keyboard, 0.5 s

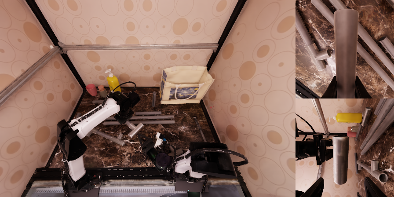R -36 643 229, -63 2 78, 4 100 0, 66. L -146 634 347, -14 98 15, 67 -2 74, 26. Camera 795, 0 77 64, 100 -1 0

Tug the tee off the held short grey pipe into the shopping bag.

R> a1 w1 L> x26
